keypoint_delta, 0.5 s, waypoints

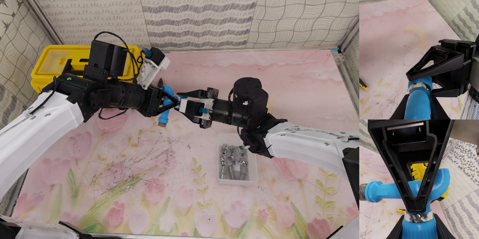R -31 505 349, -92 13 38, 23 -59 77, 37. L -58 480 337, 73 62 27, 60 -40 -69, 28. Camera 703, -6 86 50, 100 7 0

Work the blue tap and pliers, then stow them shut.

R499501501501499499498506494 L500503499483512522516489482
